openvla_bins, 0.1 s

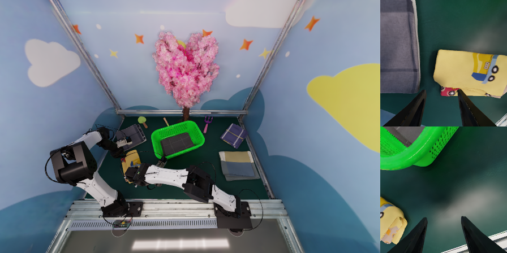R -195 304 702, 6 31 95, 89 42 -19, 59. L -480 190 809, 22 56 80, 61 56 -56, 59. Camera 805, 1 -65 -76

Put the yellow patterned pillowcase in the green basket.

128 128 128 128 128 128 162 128 128 128 128 128 128 161
